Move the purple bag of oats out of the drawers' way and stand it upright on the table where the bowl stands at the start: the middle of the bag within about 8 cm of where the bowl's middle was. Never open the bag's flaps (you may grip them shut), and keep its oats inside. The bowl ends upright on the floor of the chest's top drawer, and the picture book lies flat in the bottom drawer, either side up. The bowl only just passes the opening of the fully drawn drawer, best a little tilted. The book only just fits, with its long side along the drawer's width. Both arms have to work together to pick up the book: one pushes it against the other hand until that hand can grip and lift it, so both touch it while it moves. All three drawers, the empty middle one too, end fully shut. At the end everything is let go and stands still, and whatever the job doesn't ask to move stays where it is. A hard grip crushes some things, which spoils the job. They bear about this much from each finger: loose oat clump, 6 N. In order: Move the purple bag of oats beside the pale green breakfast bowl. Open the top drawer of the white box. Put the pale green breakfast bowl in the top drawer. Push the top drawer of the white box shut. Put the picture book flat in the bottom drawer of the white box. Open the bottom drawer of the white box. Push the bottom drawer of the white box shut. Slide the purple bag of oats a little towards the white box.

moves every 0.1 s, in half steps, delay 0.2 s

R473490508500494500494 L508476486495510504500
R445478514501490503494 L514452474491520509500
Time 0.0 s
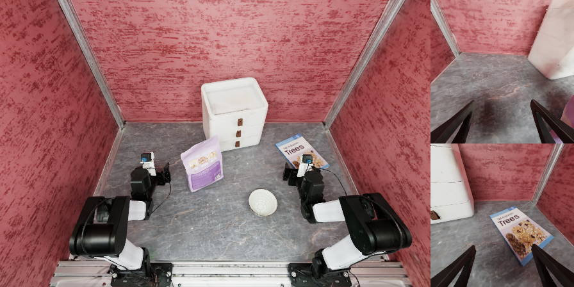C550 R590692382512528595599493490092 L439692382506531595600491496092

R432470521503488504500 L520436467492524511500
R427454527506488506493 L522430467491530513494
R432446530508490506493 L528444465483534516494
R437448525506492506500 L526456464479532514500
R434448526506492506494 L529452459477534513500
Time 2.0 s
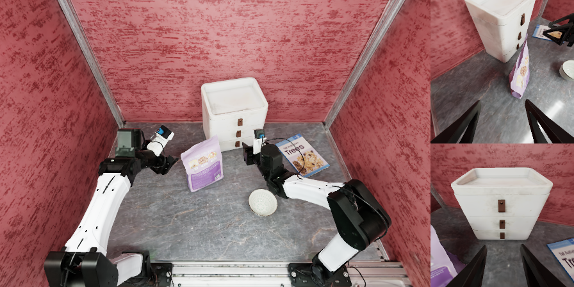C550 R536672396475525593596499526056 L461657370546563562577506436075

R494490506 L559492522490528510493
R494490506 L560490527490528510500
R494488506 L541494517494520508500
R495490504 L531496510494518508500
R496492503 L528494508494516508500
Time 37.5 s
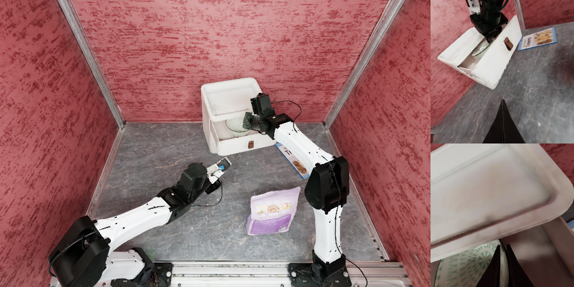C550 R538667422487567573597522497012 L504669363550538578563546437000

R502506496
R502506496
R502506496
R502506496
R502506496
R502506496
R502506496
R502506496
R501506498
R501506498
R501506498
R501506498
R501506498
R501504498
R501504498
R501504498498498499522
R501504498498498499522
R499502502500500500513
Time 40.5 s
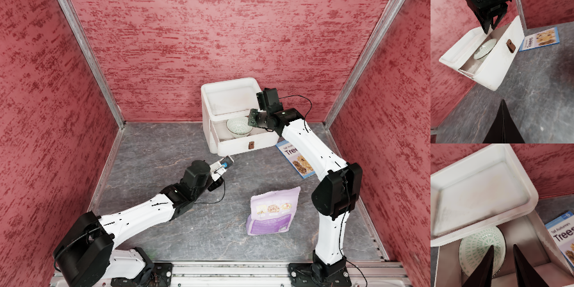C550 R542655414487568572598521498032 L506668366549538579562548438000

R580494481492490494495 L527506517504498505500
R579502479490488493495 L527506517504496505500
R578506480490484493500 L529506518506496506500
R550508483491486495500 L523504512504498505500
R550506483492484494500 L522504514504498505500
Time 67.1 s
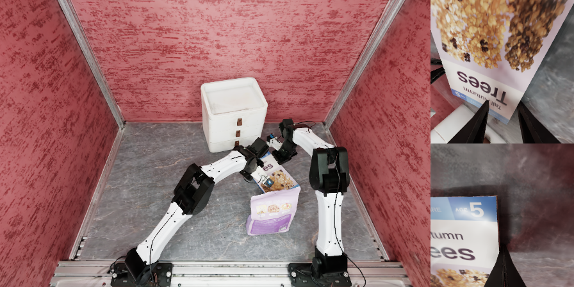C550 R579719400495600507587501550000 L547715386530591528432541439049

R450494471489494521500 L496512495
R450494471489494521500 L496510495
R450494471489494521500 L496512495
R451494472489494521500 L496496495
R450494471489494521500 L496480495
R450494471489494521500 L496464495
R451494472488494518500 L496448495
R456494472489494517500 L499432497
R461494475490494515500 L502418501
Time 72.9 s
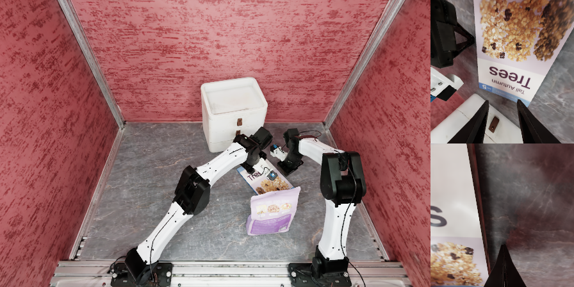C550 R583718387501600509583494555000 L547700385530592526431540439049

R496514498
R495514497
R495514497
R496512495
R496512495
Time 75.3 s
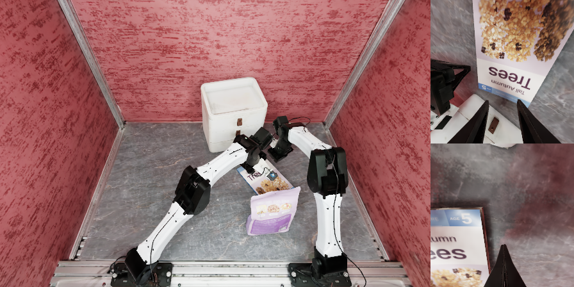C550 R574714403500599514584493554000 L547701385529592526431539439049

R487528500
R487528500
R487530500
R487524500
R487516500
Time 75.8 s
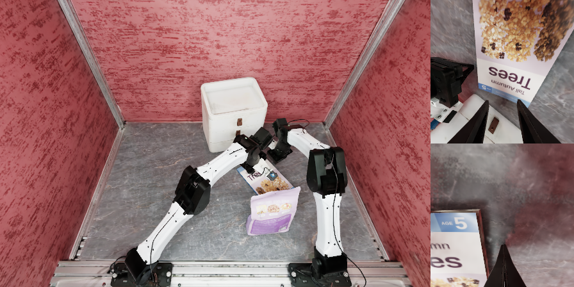C550 R574717403500599514584493554000 L547701385529592526431539439049

R487512500
R487512500
R487512500
R487512500
R487512500
R487512500
R487510500
R487512500
R494488503
R499466506499500502500
R505448503
R509436500500498500500
R521454466496498498500
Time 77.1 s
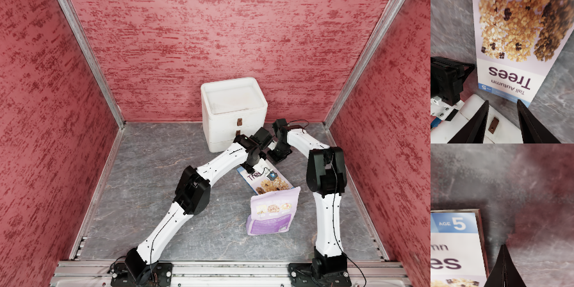C550 R574717403500599513584493554000 L547701385529592526431539439049

R531466437496498498500
R536468419496498500500
R525464450
R518472471508498502500
R512488477509496500500
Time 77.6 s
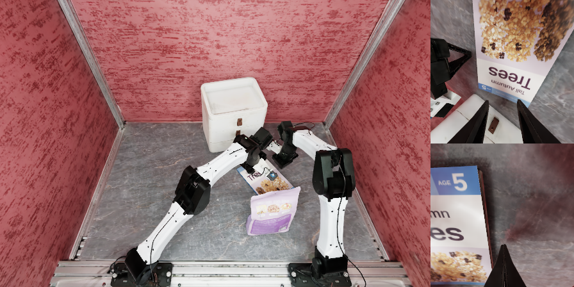C550 R579714392501600505583496555000 L547701385529592526431539439049

R511496472506496501500
R507500488506498501500
R502498508511498501500
R499498515512500502500
R498500512510500503500
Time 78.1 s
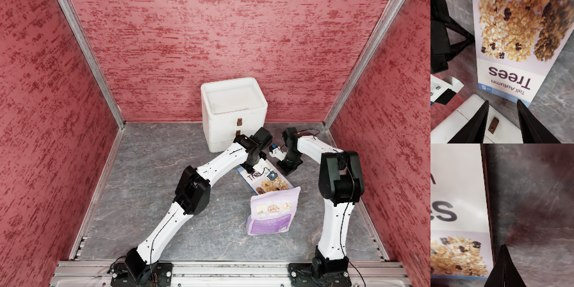C550 R582717385501600504583497556000 L547701385529592526431539439049

R497496510508500502500
R497498510508500502500
R498502508506500501500
R498506504
R498512504
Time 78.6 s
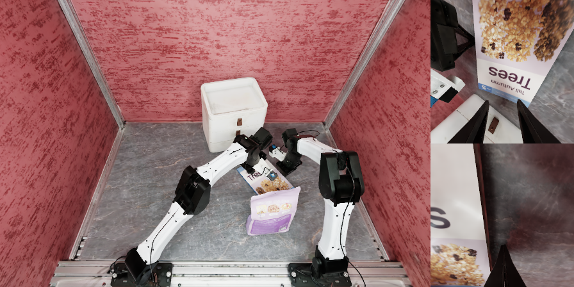C550 R582719386501600507583495556000 L547701385529592526431539439049

R498512504
R498512504
R495512504
R495512504
R497512505
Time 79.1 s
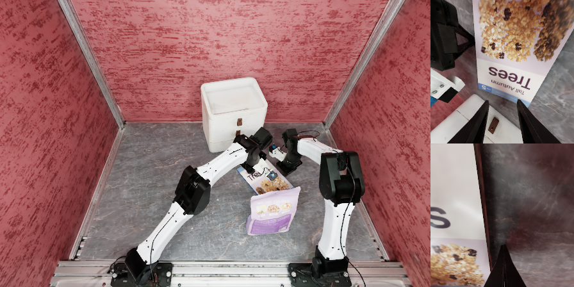C550 R582719386501600508582495556000 L547701385529592526431539439049

R495512504
R495512504
R495512504
R496512503
R498512504
R501490503
R507466499502500501500
R509448505
R508430511
R484432539
R460446558508500502500
R446468564
R454498539
R458520523494502503500
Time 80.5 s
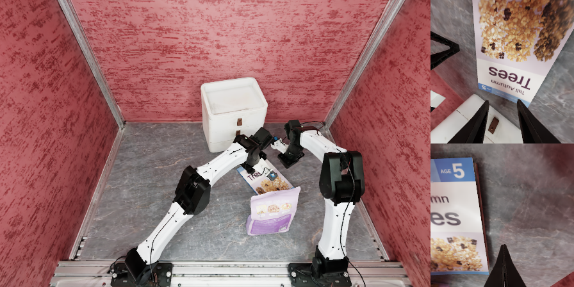C550 R582709394501599512583493556000 L547701385529592526431539439049

R468524517494504503500
R471516525
R478518520
R484518509
R486520506
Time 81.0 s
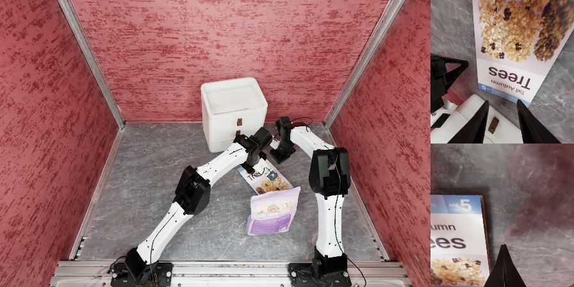C550 R576713400501600510582494556000 L547701385529592526431539439049

R486524504
R488524501
R488526498
R489526499
R489526499
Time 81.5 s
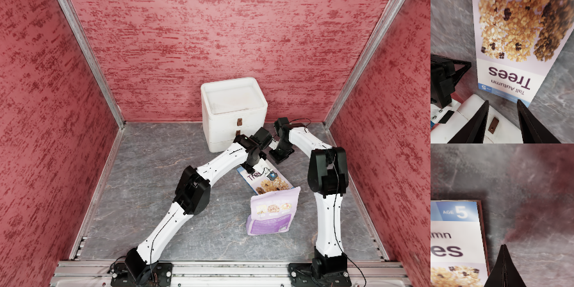C550 R576715401500599510583494556000 L547701385529592526431539439049

R489528499
R488522498
R489516499
R488512498
R488510498
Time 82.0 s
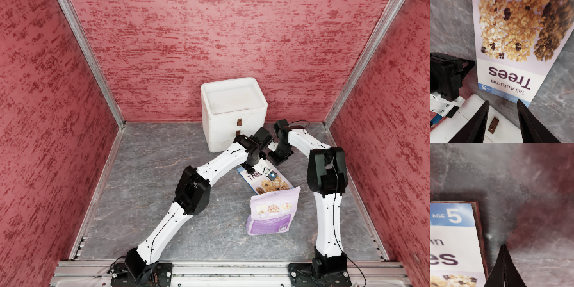C550 R576718401500599510583494556000 L547701385529592526431539439049

R488510496
R488510496
R490510497
R490510497
R490508497
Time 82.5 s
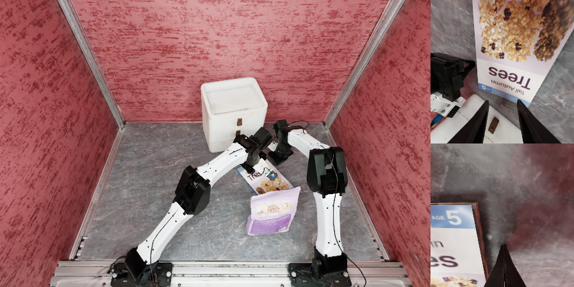C550 R575719401501599511583493555000 L547701385529592526431539439049

R492508498
R492510498
R492508498
R497488501
R502466505500500500500
R508448502
R515430501
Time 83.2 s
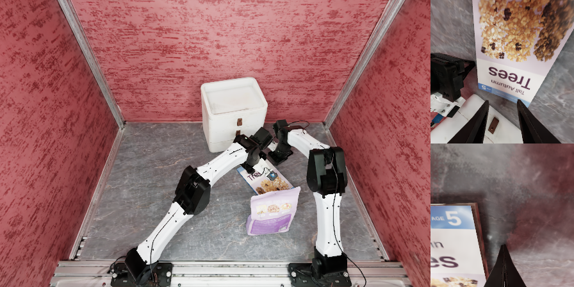C550 R575719401501599511583493555000 L547701385529592526431539439049

R527438471500500500500
R536446445
R538450428
R534446457508498502500
R527460483514498503500
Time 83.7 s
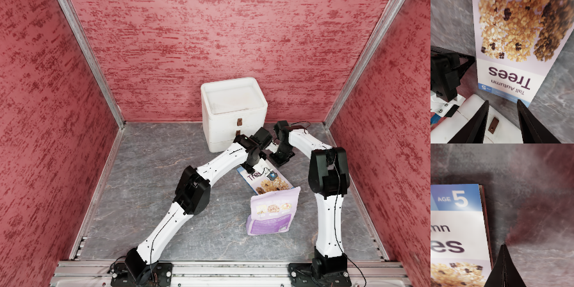C550 R576717396502600506583495555000 L547701385529592526431539439049

R521476495516498504500
R517486489512498502500
R512486502512498502500
R509480518514498503500
R507482522514498503500
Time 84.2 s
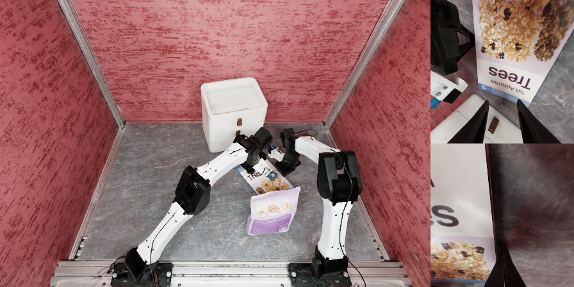C550 R581718384502600502583497555000 L547701385529592526431539439049

R509488518512498502500
R509488516512498502500
R509494516511498501500
R509498516510498503500
R509504518508500502500
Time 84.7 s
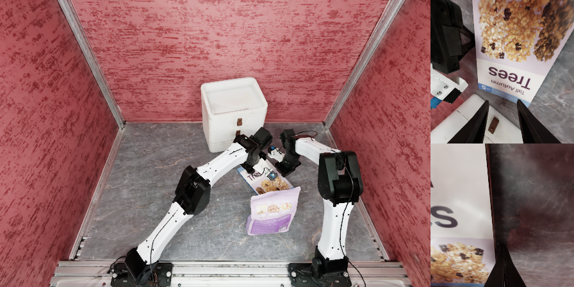C550 R581719385502600505583496555000 L547701385529592526431539439049

R509510518508500502500
R509508518508500502500
R509508516508500502500
R509508516508500502500
R509508518508500502500
R509508516508500502500
R509508516508500502500
R509508518508500502500
R509508518508500502500
R509508518508500502500
R509508516508500502500
R507498522508500502500 L483514482500498500500
R507488526508500502500 L466526466500496500500
R502484535508500502500 L455532456
R498478542508500502500 L470504475510492490500
R490478549508500502500 L501492503518492483500
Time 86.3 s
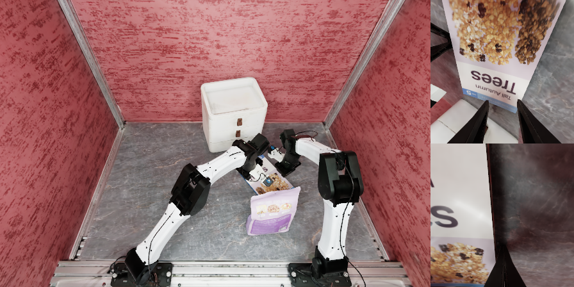C550 R581719385502600505583496556000 L541709379524595521429531437049

R484480548506500501500 L515500515517494484500
R480482546 L521506520514496487500
R475484543 L515512515510496490500
R483488527 L509516509507496495500
R493492517 L504522505504496497500
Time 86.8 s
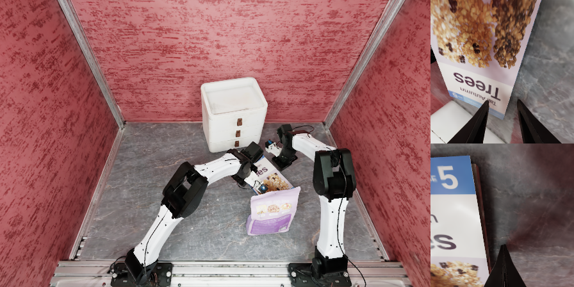C550 R578719394501600509583494556000 L539714377527593525432537437049

R502496505 L504518502
R504500505 L502522501
R501500503 L499524497
R500502500 L496526495
R497500496 L496526495
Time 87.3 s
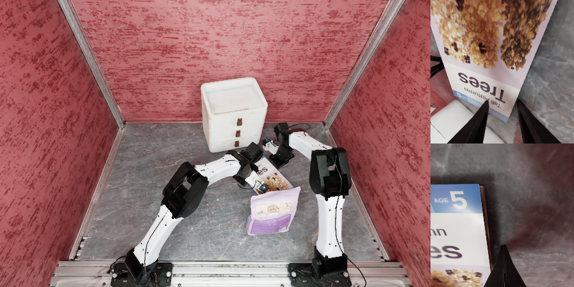C550 R576719396501600509583494555000 L540714378530591527433540438049

R494498494 L494524494
R485498490 L496520495
R479498484 L496518495
R473498479 L496516495
R468496474 L496514495
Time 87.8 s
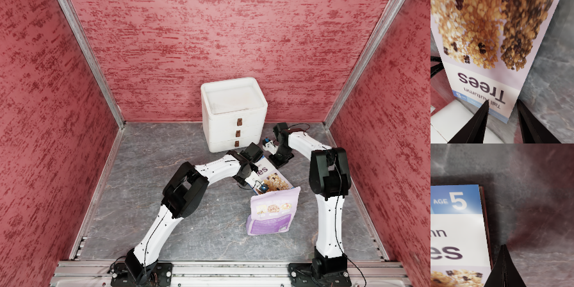C550 R575719396502600510583493555000 L540715378530591527433541438049

R466498471493498510500 L496514495
R466496471489498517500 L496516495
R467496469484498521500 L496516495
R466496466483500523500 L496514495
R468496467483500523500 L497514496
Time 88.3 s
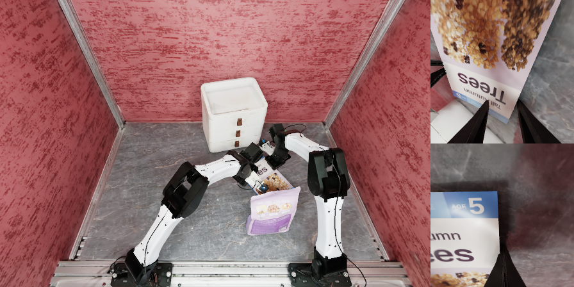C550 R571719395502599511583492555000 L540715378530591528433541437049

R467494464481498524500 L499510497
R462494461480498525500 L499508497
R456494459479498527500 L499508497
R458494460478496525500 L499510497
R458494460478496525500 L499510497
